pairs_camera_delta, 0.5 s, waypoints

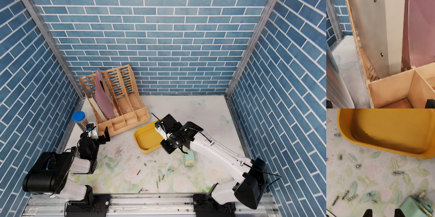R 25 179 768, -24 37 90, 74 -54 41, 25. L -382 124 908, -13 -62 77, 99 -8 11, 93. Camera 901, 1 -63 -77

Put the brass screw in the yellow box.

R: position x=-6 y=+9 z=-8 rotation rx=-4.0 ry=-0.3 rz=-4.7 grip=-1
